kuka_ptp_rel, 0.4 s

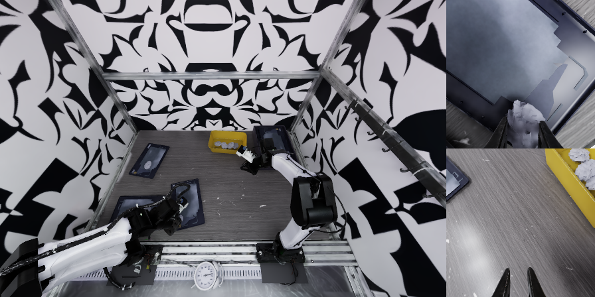R joints 6 100 68 -35 -34 -44, 377 -171 100, 25 59 -76, 85 -51 -12, 20. L joints -53 56 24 -36 -5 -12, 130 156 25, 26 -23 -94, -63 -78 1, 32. Camera -49 -55 801, 62 -1 -78, -1 -100 1

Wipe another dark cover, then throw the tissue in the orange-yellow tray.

R: GRIP(20.5)
L: PTP_REL {A1 15.53, A2 8.63, A3 7.47, A4 2.24, A5 5.19, A6 14.55}
L: GRIP(0.0)
